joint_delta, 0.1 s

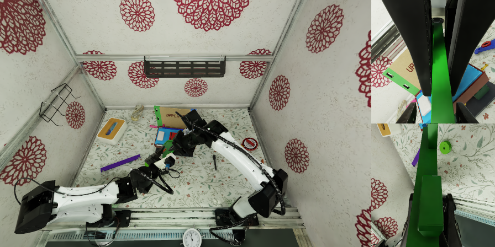R joints 39 86 89 -61 -31 73, 222 -6 275, 4 69 -72, -37 -66 -65, 8. L joints -68 68 29 31 -42 35, 233 27 238, 90 -42 -9, -37 -66 -66, 42. Camera -130 -64 879, 64 0 -77, -1 -100 0

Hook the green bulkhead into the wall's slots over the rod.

R500500500500500500492 L500500500500500500458
